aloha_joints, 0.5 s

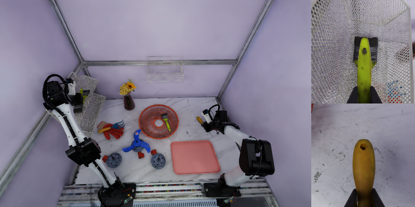R joints -4 93 55 -17 -18 -23, 401 -279 78, 56 27 -78, 42 -91 -1, 20. L joints 36 113 136 -67 21 18, 431 547 342, 75 10 -65, 15 -99 1, 16. Camera -109 88 906, 66 -1 -75, -1 -100 0
[0.636, 1.976, 2.368, -1.170, 0.368, 0.321, 0.17, -0.075, 1.623, 0.962, -0.300, -0.318, -0.406, 0.21]

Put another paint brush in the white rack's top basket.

[0.616, 2.003, 2.402, -1.206, 0.353, 0.337, 0.00, -0.075, 1.623, 0.962, -0.300, -0.318, -0.406, 0.00]
